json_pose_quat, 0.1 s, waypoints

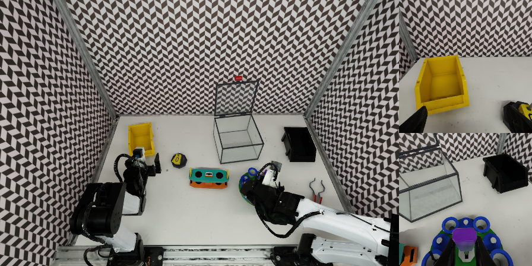R 251 -191 167, 86 -25 -44, -30 -95 -3, 21. L 373 303 129, 99 -1 -16, -1 -100 1, 94. Camera -117 62 886, 63 1 -77, 0 -100 -1
{"right": {"position": [0.251, -0.191, 0.167], "rotation": [0.067, 0.837, -0.136, 0.527], "gripper": 0.021}, "left": {"position": [0.373, 0.303, 0.129], "rotation": [0.006, 0.761, -0.003, 0.649], "gripper": 0.094}}

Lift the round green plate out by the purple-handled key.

{"right": {"position": [0.249, -0.199, 0.165], "rotation": [0.094, 0.828, -0.139, 0.535], "gripper": 0.005}, "left": {"position": [0.373, 0.304, 0.129]}}
